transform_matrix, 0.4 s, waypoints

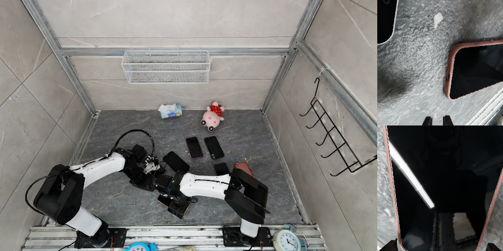R 119 -34 32, -2 -3 -100, 87 -49 0, 72. L 190 118 50, -25 -44 -86, -40 -77 50, 11. Camera -117 -57 888, 64 -1 -77, -1 -100 0
right matrix: 0.492 0.870 -0.022 0.119 0.870 -0.493 -0.029 -0.034 -0.036 -0.004 -0.999 0.032; gripper: 0.072
left matrix: 0.882 -0.400 -0.250 0.190 -0.471 -0.766 -0.436 0.118 -0.017 0.503 -0.864 0.050; gripper: 0.011

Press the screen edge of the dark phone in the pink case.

right matrix: 0.493 0.870 -0.017 0.117 0.869 -0.494 -0.029 -0.036 -0.033 0.000 -0.999 0.025
